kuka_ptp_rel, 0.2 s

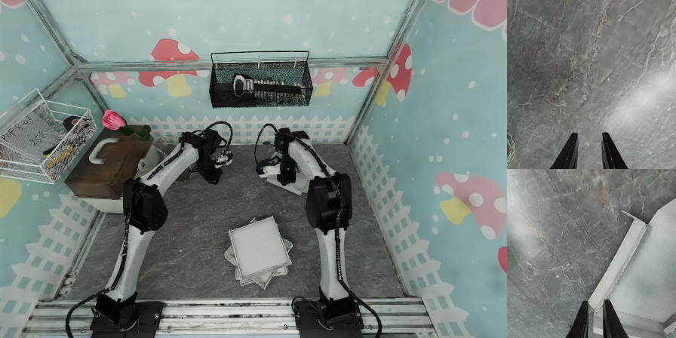R joints 13 131 119 -75 -1 -73, 445 -205 85, 4 1 -100, 100 -9 3, 13. L joints -25 143 137 -76 2 22, 463 86 74, 10 -9 -99, -72 -70 -1, 20. Camera -53 -79 796, 62 0 -78, 0 -100 0

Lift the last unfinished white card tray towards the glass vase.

R: PTP_REL {A1 -2.06, A2 1.93, A3 3.79, A4 -2.07, A5 -0.08, A6 2.92}
R: GRIP(14.5)
L: GRIP(19.9)
